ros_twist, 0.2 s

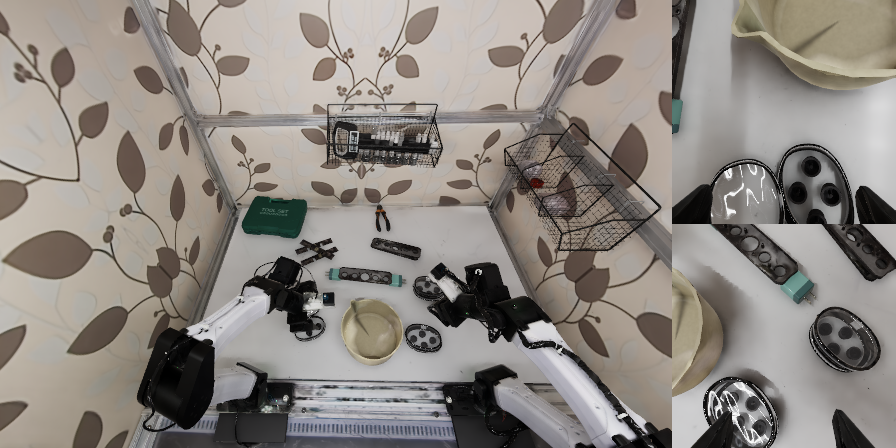R 211 -205 149, 48 36 -80, 60 -80 -1, 61. L 214 149 89, 15 -48 -86, -99 -2 -16, 92. Camera -145 48 887, 66 4 -75, 1 -100 -4

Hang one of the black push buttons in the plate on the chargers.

right_twist: {linear: {x: 0.000, y: 0.000, z: 0.000}, angular: {x: 0.00, y: 0.00, z: 0.00}}
right_gripper: {position: 0.060}
left_twist: {linear: {x: 0.000, y: 0.002, z: -0.005}, angular: {x: 0.01, y: 0.00, z: -0.02}}
left_gripper: {position: 0.092}
